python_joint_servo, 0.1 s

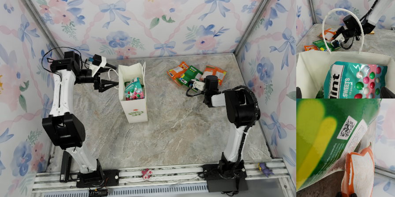R joints 2 121 56 34 16 -82, 516 -329 33, 83 -24 -50, 48 -12 87, 11. L joints 6 108 110 -84 75 82, 379 184 325, 13 -96 -26, -99 -14 1, 83. Camera -103 46 970, 49 0 -87, -5 -100 -2
right.servo_j([0.041, 2.104, 0.975, 0.590, 0.279, -1.423])
right.gripper.move(0.011)
left.servo_j([0.106, 1.894, 1.925, -1.474, 1.314, 1.433])
left.gripper.move(0.083)

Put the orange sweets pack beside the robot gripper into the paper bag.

right.servo_j([0.037, 2.099, 0.973, 0.599, 0.270, -1.418])
right.gripper.move(0.008)
left.gripper.move(0.081)
